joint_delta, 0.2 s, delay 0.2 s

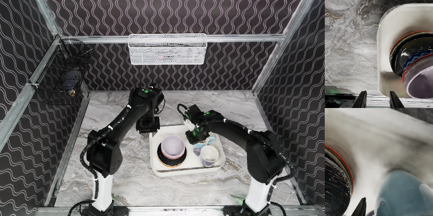R joints 32 108 81 -52 -1 7, 333 -99 74, 15 11 -98, 42 -91 -4, 31. L joints -30 115 113 -92 2 -33, 312 121 170, -10 0 -99, 8 -100 -1, 31. Camera -107 57 894, 62 0 -78, 0 -100 0

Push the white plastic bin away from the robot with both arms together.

R498466582387501500501 L500500500500500500501
